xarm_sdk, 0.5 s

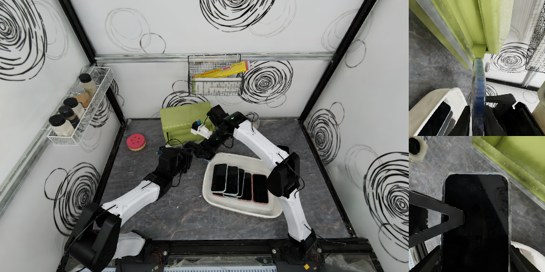R 366 64 188, -1 57 -82, 81 -48 -34, 76. L 365 113 188, 81 -47 -36, 31 -18 93, 14. Camera -126 64 887, 64 -1 -77, -2 -100 0
right.set_servo_cartesian([366.1, 63.8, 187.7, -157.6, -27.1, 48.6])
right.set_gripper_position(685)
left.set_servo_cartesian([364.8, 112.6, 188.5, 110.9, 0.2, 60.0])
left.set_gripper_position(127)

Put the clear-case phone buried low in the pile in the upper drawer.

right.set_servo_cartesian([365.9, 63.8, 187.6, -157.4, -26.9, 48.4])
right.set_gripper_position(850)
left.set_servo_cartesian([364.4, 112.2, 189.5, 110.8, 0.0, 59.9])
left.set_gripper_position(0)
